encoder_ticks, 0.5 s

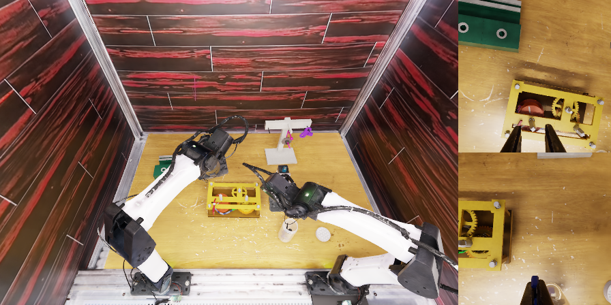R joints 52 77 64 -56 25 46, 238 -115 179, 55 -1 -84, 1 -100 1, 5. L joints -36 93 92 -67 -13 -45, 326 121 229, 45 -3 -89, 18 -98 12, 19. Camera -124 62 885, 63 0 -77, 0 -100 -1
2643,2926,2782,1409,2335,2574,5,1642,3102,3097,1291,1898,1540,19

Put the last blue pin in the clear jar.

2839,2765,2600,1415,2568,2762,0,1642,3102,3097,1291,1898,1540,19
